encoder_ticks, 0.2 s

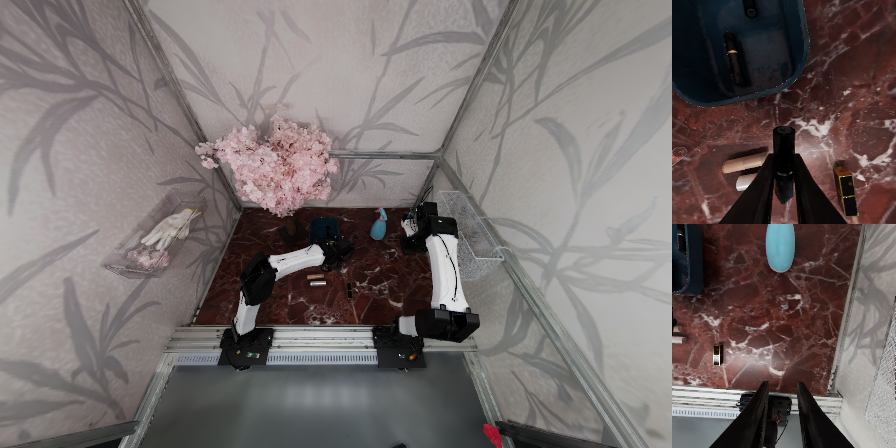R joints -7 79 93 -87 -2 -14, 262 -332 271, 30 -1 -96, 12 -99 5, 31. L joints -55 117 94 -53 -17 -43, 296 -31 88, 37 -1 -93, -17 -98 -5, 19. Camera -131 -36 899, 64 -2 -77, -1 -100 2
1970,2945,3109,1057,2027,1884,31,1426,3381,3117,1448,1853,1562,19

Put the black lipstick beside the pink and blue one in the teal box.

2049,2917,3022,1095,2075,2005,32,1457,3403,3177,1447,1822,1568,7
